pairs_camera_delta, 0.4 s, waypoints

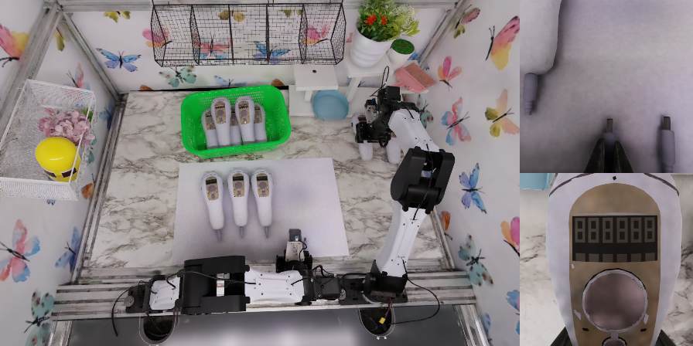R 381 -124 1008, -2 20 98, 100 0 2, 53. L 96 235 863, -2 -36 93, 100 0 2, 9. Camera 894, 2 -44 -90

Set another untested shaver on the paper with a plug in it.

R: position x=-46 y=+12 z=-57 rotation rx=+3.5 ry=+0.2 rz=+0.8 grip=-41 | L: position x=+0 y=+0 z=+0 grip=-9
